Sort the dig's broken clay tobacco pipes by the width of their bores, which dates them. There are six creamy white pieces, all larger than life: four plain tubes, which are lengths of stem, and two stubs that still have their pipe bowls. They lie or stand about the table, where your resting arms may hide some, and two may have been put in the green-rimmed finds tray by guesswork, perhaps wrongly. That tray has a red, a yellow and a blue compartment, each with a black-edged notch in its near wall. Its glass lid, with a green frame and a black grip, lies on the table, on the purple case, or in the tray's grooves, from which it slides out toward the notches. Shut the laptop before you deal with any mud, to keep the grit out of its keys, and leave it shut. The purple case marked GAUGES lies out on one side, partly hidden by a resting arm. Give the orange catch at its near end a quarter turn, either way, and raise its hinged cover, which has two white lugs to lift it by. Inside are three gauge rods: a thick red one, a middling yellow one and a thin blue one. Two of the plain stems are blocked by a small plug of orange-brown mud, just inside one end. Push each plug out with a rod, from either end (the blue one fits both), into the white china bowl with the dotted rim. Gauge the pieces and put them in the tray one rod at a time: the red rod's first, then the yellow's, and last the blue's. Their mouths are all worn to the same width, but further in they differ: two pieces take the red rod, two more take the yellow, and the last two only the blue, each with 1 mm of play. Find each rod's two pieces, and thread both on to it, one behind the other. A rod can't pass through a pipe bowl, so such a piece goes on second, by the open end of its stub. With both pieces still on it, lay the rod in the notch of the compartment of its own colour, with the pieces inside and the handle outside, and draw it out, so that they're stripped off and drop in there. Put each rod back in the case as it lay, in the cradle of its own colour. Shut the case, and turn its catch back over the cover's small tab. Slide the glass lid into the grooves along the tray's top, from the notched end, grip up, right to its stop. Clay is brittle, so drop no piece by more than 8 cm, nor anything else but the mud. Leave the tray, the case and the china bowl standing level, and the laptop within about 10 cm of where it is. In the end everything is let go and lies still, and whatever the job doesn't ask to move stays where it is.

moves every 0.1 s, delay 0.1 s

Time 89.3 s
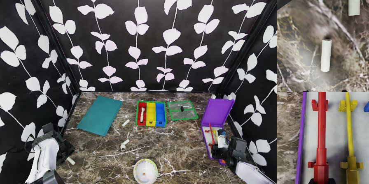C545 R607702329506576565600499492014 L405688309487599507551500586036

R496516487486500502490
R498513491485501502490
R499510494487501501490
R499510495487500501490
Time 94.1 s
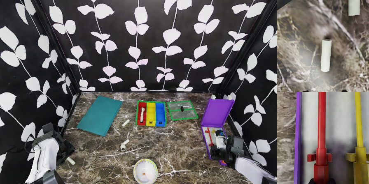C545 R606706326504584553600501491014 L405688309487599507551500586036

R499505499497499500490
R499504498
R499504498
R499504498
R499504498
R499504498
R499504498
R499504498
R499504498
R499504498
R499504498
R499504498
R499504498
R499504498
R499504498499500500514
R499504498499500500512
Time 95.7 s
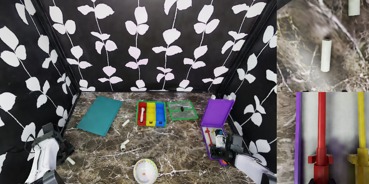C545 R606706326504586551600501492014 L405688309487599507551500586036

R499504498499500500511
R498498502
R497498502
R497498502
R498498502
R499499502
R499499502
R499499502
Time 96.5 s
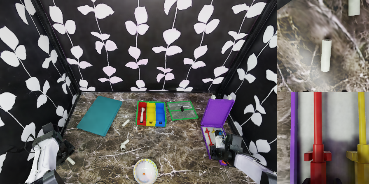C545 R606708325505587549600499491026 L405688309487599507551500586036

R498491499499499501500
R497483496498499502500
R497472497498497502500
R497462501500495501500
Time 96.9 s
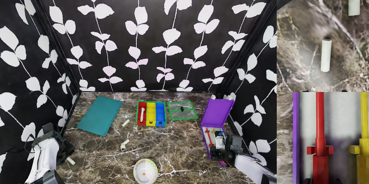C545 R606707323504588547600500491026 L405688309487599507551500586036

R509458499501494500500
R520459491501494500500
R530467485500498500500
R531473485499501500500
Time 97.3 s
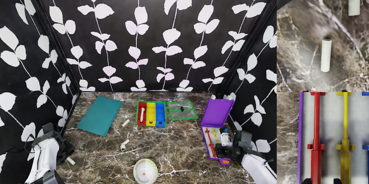C545 R610696323503587549600501493026 L405688309487599507551500586036

R517482491
R507487498
R501490502501496500500
R501490504502497500500
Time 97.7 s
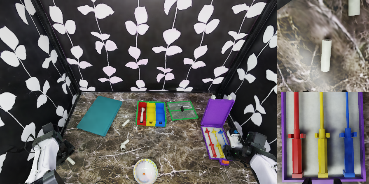C545 R616692318503588547599501490026 L405688309487599507551500586036

R502489505503498499500
R503489506503498499500
R503490506503499499500
R502493504
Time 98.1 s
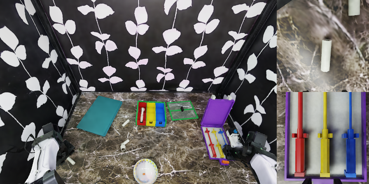C545 R615691319502588547600501493026 L405688309487599507551500586036

R501497501
hold
hold
hold
hold
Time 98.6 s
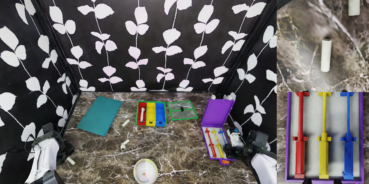C545 R616690320502587549600501493026 L405688309487599507551500586036

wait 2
R503510509502500499500 L498510504501503501500
R505520518504501498500 L495519508503506502500
R504531521503500499500 L494533509502507502500
R501539518 L494544507501507501500
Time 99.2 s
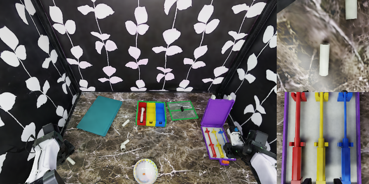C545 R617692322503586550600500493026 L404690310486599510553499585036

R500533512 L496544506501505500500
R501526508 L497539505501503500500
R501523504502501498500 L498529504
R500524501500500499500 L500523503501501499500
